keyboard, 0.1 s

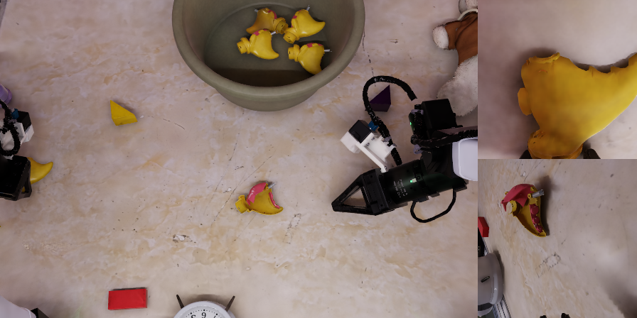R 135 801 255, -81 57 -12, 52 79 32, 11. L -426 833 300, 1 100 -2, 98 -1 -20, 34. Camera 850, -4 92 39, 100 4 0

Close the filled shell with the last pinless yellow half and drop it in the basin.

R> x1
